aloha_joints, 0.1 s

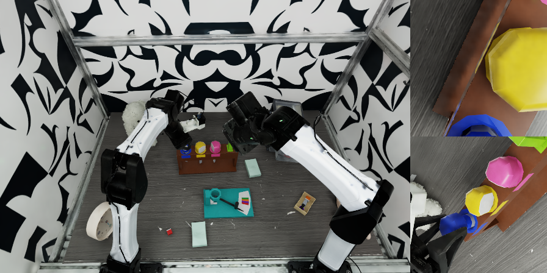R joints 46 102 117 -69 11 92, 332 -15 321, 55 28 -79, -58 -54 -60, 29. L joints -16 120 114 -68 14 44, 429 139 160, 14 -29 -95, -88 -47 1, 40. Camera -124 68 889, 63 -1 -78, -1 -100 0
[-0.272, 2.093, 1.981, -1.194, 0.238, 0.769, 0.44, 0.800, 1.776, 2.038, -1.203, 0.193, 1.613, 0.32]

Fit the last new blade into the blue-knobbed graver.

[-0.266, 2.084, 1.938, -1.146, 0.249, 0.771, 0.00, 0.800, 1.776, 2.038, -1.203, 0.193, 1.613, 0.34]
